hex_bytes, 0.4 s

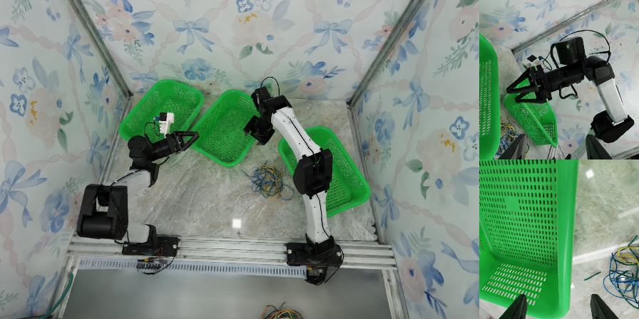R 66 846 537, -28 96 9, 81 29 -52, 54. L -146 729 472, 91 -9 39, 10 -90 -44, 53. Camera 998, 1 89 46, 100 -2 0

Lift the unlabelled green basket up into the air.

7FB7FD7FD80780981270680A80A7FF7FF7F880B705
